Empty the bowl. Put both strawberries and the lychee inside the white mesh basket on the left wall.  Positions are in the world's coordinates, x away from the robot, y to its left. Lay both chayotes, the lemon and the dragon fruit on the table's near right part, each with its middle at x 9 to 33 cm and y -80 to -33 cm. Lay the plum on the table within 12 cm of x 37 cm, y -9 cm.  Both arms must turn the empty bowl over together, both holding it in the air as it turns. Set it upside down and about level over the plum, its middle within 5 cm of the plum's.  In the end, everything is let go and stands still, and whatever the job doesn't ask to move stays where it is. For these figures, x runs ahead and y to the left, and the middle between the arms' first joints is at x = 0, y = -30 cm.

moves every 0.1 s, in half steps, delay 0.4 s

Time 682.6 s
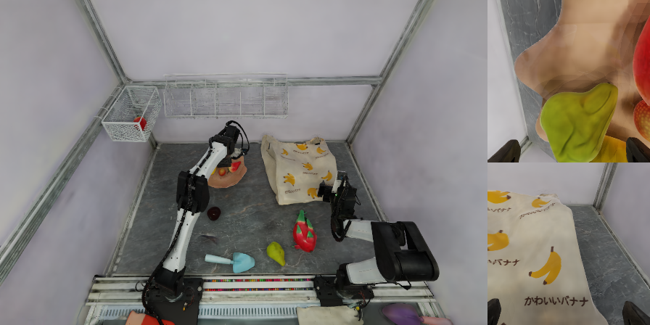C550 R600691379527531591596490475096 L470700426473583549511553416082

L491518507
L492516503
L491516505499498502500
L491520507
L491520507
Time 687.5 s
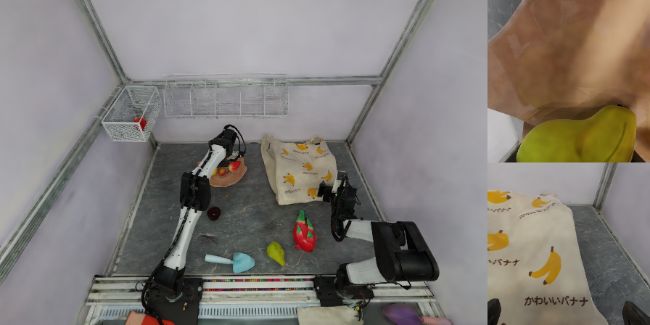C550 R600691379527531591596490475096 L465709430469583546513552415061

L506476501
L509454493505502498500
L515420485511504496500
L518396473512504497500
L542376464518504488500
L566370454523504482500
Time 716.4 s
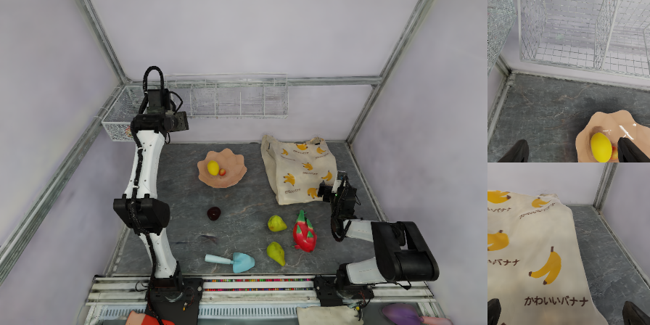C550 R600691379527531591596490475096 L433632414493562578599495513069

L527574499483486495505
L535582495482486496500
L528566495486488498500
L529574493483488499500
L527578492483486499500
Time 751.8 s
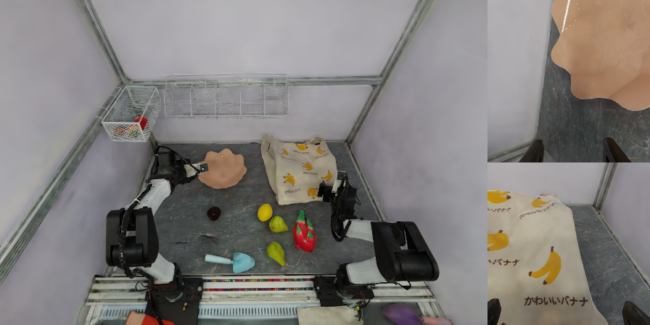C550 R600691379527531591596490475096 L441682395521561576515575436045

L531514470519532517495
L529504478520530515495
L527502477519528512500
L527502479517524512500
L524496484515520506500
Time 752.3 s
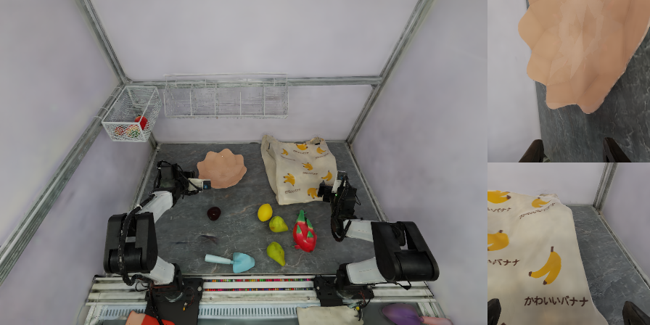C550 R600691379527531591596490475096 L444691387526561575493578438044

L521492487513518506500
L520490489512516503500
L518494488512516503500
L519498486510514502500
L519498486510514502500
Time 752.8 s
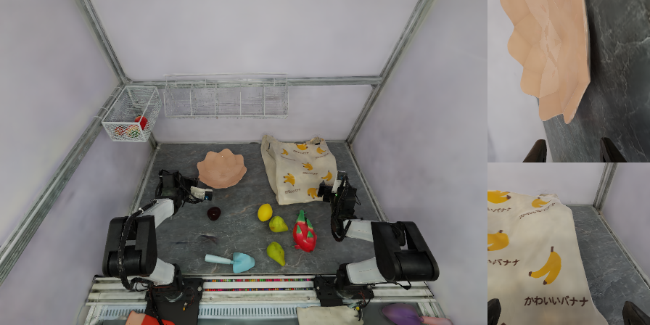C550 R600691379527531591596490475096 L446695383529560574478580444041

L519496486510514502500
L517492490509512500500
L516488494507510499500
L516486498506508496500
L514486497506508496500
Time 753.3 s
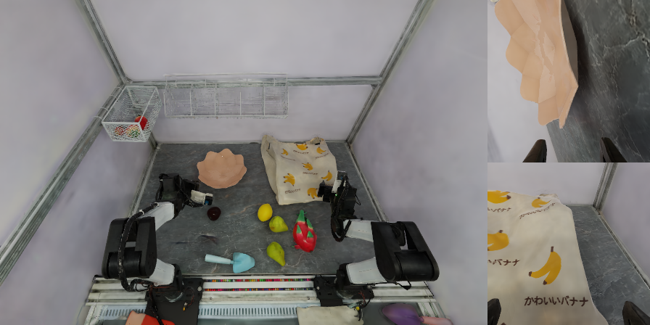C550 R600691379527531591596490475096 L447698380530560574471580448041

L514486497504506495500
L514486497504506495500
L512488498504506495500
L510494498502504496500
L505500498
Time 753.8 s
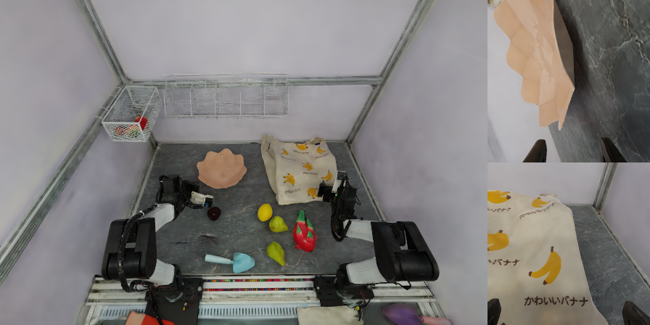C550 R600691379527531591596490475096 L448698380531559574469580449041

hold
hold
hold
hold
L506514507496500498500
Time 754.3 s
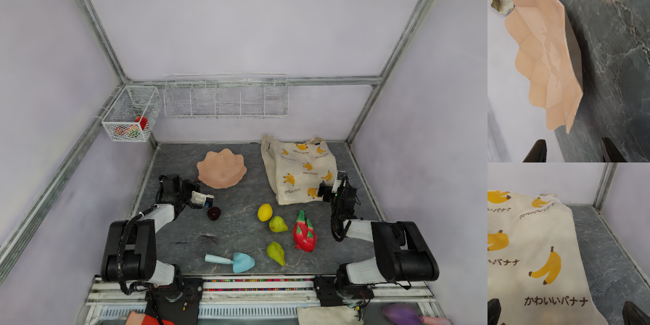C550 R600691379527531591596490475096 L449696379534557575469582452041

L513524515494502499500
L524542530487506499500
L528552541485506500500
L522536545489504500500
L518524543494502499500
L513518541496502500500
L511520540
L508518536496500500500
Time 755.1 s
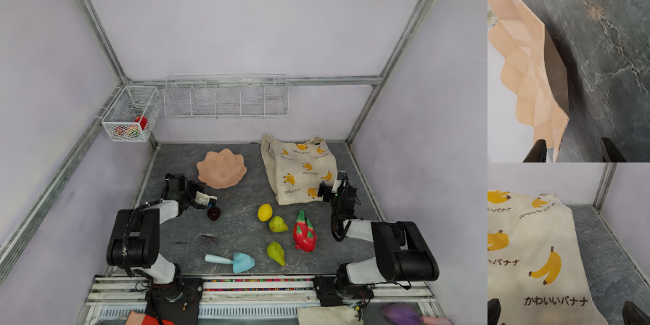C550 R600691379527531591596490475096 L454703382538562569467578447041

L505514528
L504510526
L503512523497500501500
L504514526
L504514526496500500500
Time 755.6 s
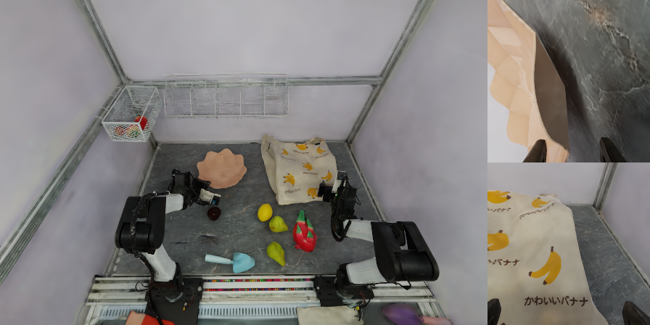C550 R600691379527531591596490475096 L457708387540564565466577446041

L503512523
L501510518
L502512516
L501510513496498500495
L501508513497498501495
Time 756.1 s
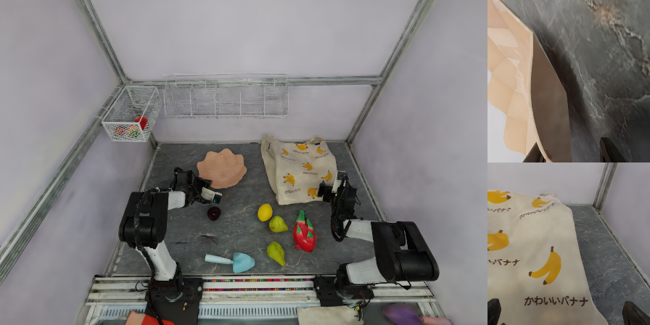C550 R600691379527531591596490475096 L458709389541565565465576445041

L499506513497498501492
L498508510497498501492
L498508510497498501492
L497508512497498501492
L498506510497498501492
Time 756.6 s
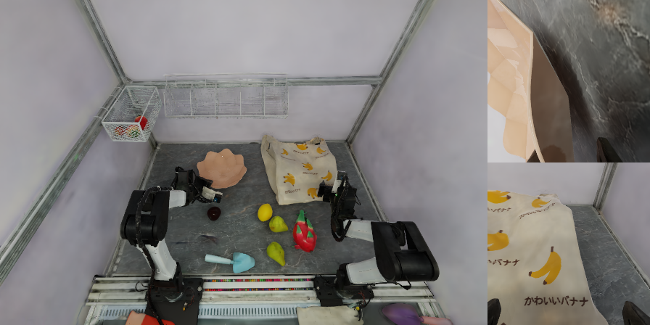C550 R600691379527531591596490475096 L459710390541565564465576445034

L498504506497498501492
L496504498497498501492
L497506497497498501492
L497506497497498501493
L497506497497498501495
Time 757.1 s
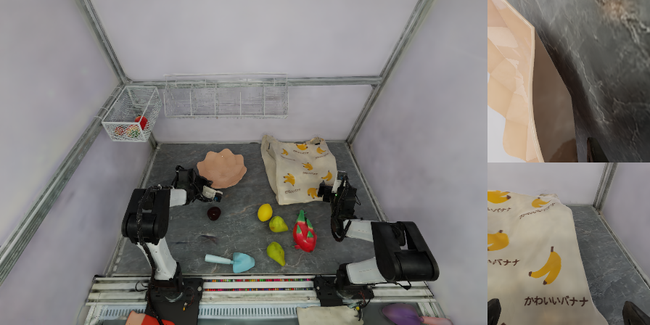C550 R600691379527531591596490475096 L459710392541565564465576445020

L499504497497500501495
L499502497498500499495
L500500500500500500495
L500500500500500500495
L500500500500500500506
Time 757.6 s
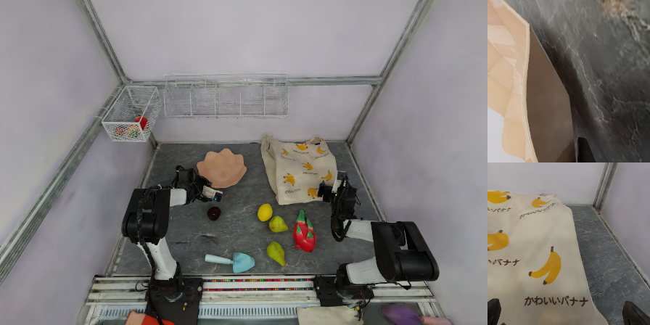C550 R600691379527531591596490475096 L458710391540566564465575444007

hold
hold
hold
R499470502509500500500 L500492500503500499500
R498438504518498499500 L500482500
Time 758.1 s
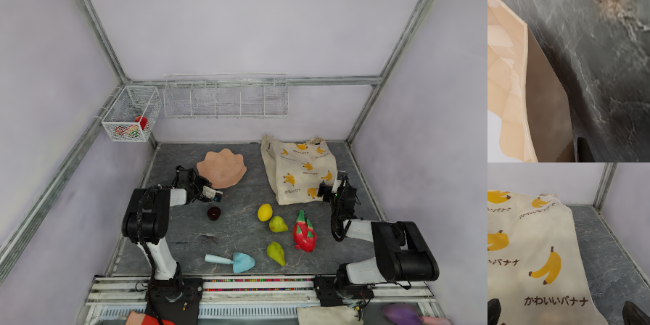C550 R600691379527531591596490475096 L458711391540566564465575444006

R498440504518498499500 L500482500504500500500
R484430513517488490500 L500474500507500499500
R466432522510476482500 L500464500509500500500
R468442523508476482500 L500464500509500500500
R457448525505470478500 L501454503513500499500
R448468525499464473500 L502444505516500498500
R439478526495458467500 L503428508520500498500
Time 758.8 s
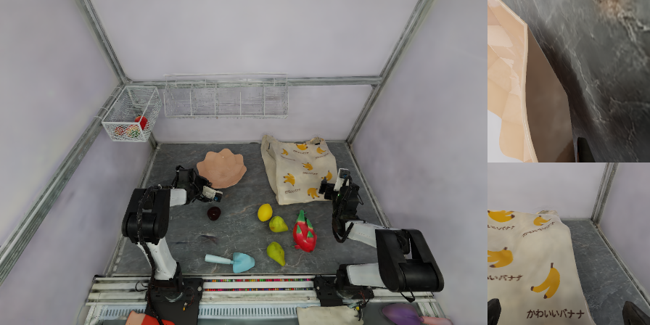C550 R600684380525524594597490476096 L458711391540566564465575444006

R432478527494454465500 L503420508525502498500
R428484525494452463500 L503412508527502499500
R425488522493452462500 L501412507527502499500
R427494518493452462495 L504410502528502497500
R426496516494450463495 L505412498528504497500
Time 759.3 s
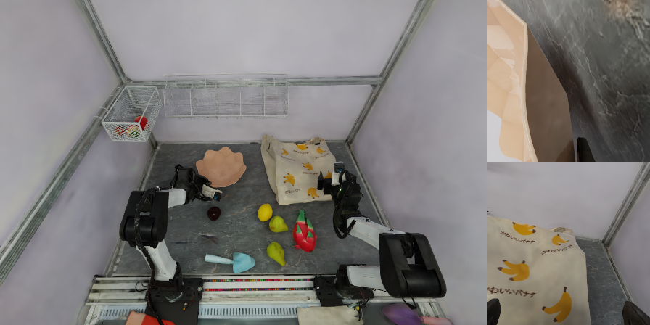C550 R594676384512519598597477493096 L458707391539565565465576445006

R427498512496450463500 L511414490525506498500
R426498509498450464500 L518416484523508497500
R425496507501448463500 L525420474519512495500
R424492504503448464500 L530426465518514495500
R426492500504448465500 L534434458516516494500
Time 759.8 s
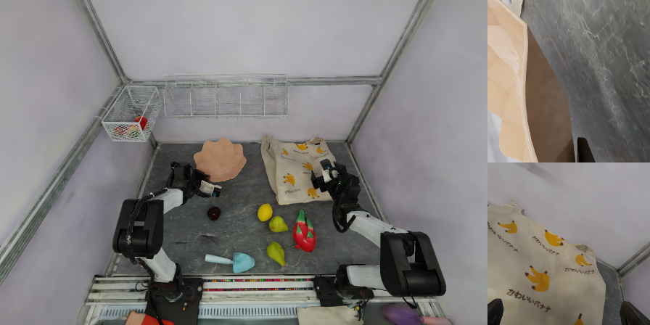C550 R583673388490520597588457518092 L458695392540557572466582454006

R425492496506448466500 L537438455514518493500
R427494492507448468495 L539444451512520492500
R428494490507448468495 L537446451509522493500
R429492487511448470500 L538450447509522493500
R431490483513446471500 L540454443509522493500
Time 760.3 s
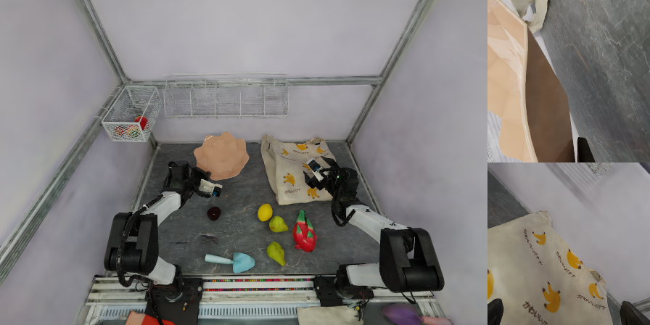C550 R572670389468523592569439539092 L462684387543552574465585461006

R431490479514446473500 L539460441509524493500
R432490477514446473500 L538462438508524492500
R433488473517446475500 L535462439507524494500
R435488469517446477500 L538464438507524494500
R438488467519446478495 L536466437507524494500
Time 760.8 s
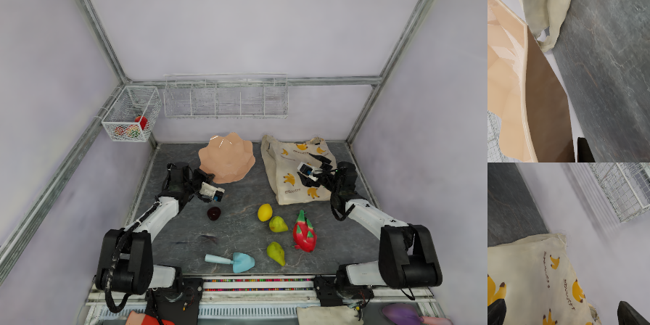C550 R561667388446523581542424550088 L468678378552550569465587465006

R439486465520446480495 L534470436507524494500
R442486462521446483495 L533474434507524494500
R444486458522446484500 L533474434508524492500
R447484455523446486500 L531474433506526492500
R448482453524446489500 L530474432506526492500
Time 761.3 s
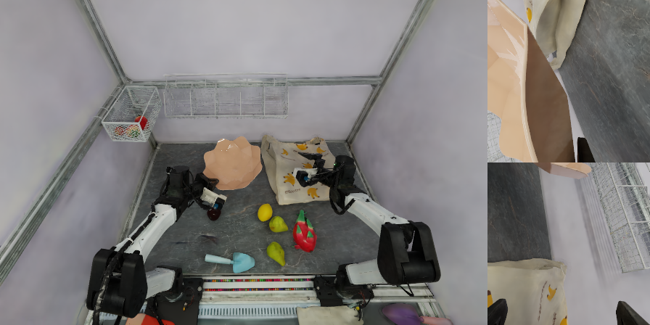C550 R552663385430522568518414547085 L473673369559549564464587467006

R451482452526448491500 L530476432506526492500
R452482449526448491500 L529478430505526493500
R458480447527448494500 L529482430505526493500
R463478449524450495500 L524484434505524493500
R471486457516460498500 L520488450505520493500
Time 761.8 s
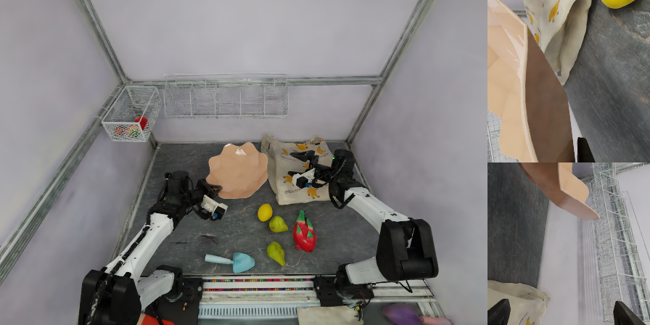C550 R544657380414518548497405530082 L477670357568547557463588471006

R474492460513464501495 L516490459505518493500
R477496462508468501495 L514490467505516493500
R480494465508470501500 L514490467506514496500
R481492468508474501500 L514488469507514494500
R483496473504478502500 L511488474509512495500
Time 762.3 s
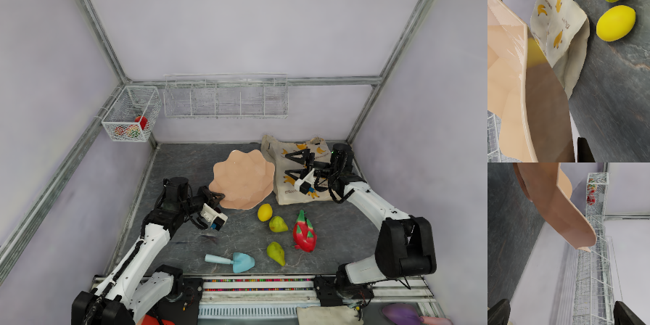C550 R539651374406514530489401510080 L480668348574546550463589473006

R485498474501478503500 L510490476509512495500
R487496475501478503500 L510492476506512496500
R487494475501478503500 L511490474507514494500
R487496475499482502500 L510490476507512494500
R489502480495486502500 L511490481509512495500
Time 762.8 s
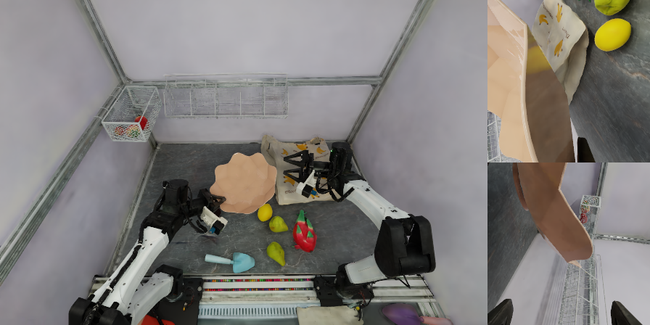C550 R537649371403511521488401500077 L481668345575545548463589474006

R490506483493488501500 L509490484509510495500
R491506485491490500500 L510490487508510497500
R493506486491490500500 L508490486508510497500
R492506488488492502500 L507490488508510497500
R493506491491492500500 L507490490508508497500
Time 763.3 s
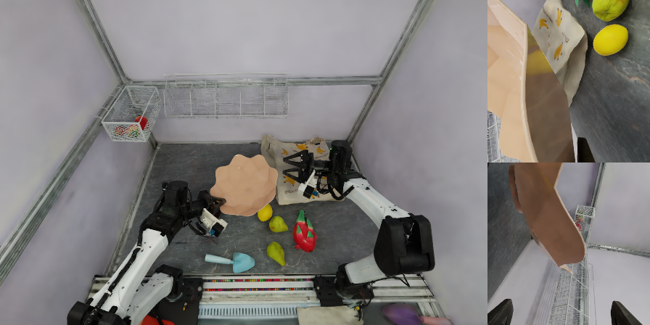C550 R536647369402510516489401493077 L481668343576545546463589474006

R496506494493496501500 L505494493506506496500
R499504497496498500500 L503494499
L501494503
L502492505
L499494506
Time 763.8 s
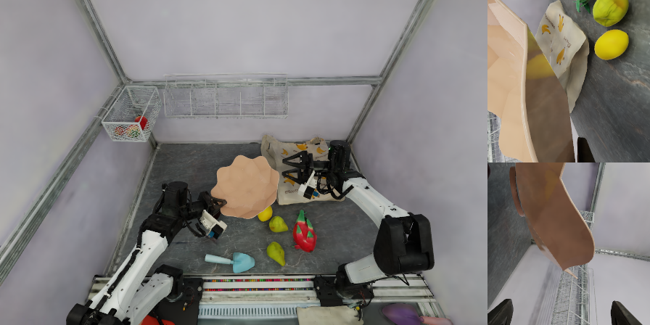C550 R535648368401510512490401495077 L482667342578544544463590477006

L500496504
L498498504
hold
hold
hold
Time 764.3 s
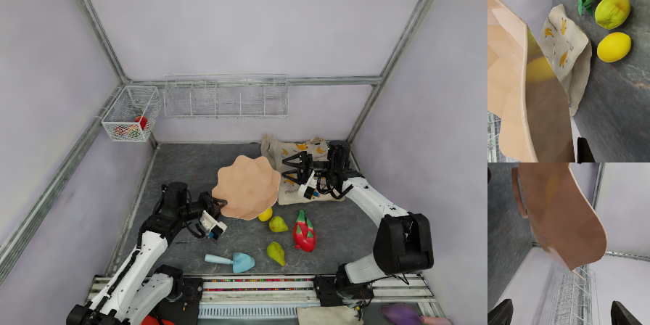C550 R535648367401510511490401496077 L483667341580542544464591479006

R485500500498496499495
R469500497497490501495
R453502497497486501494
R452500499498486499494
R458496501500488500494
R466494503502490501500
R473498501502492501500
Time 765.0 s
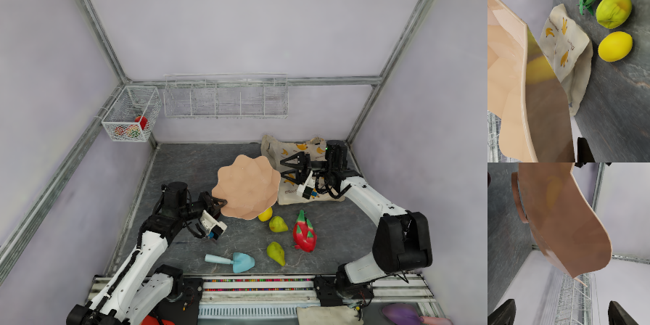C550 R531649367401510506490401498072 L483666341580542544464591480006

R478500501500494500500
R480496502502494501500
R481494503502494501500
R481496503502494501500
R484498502
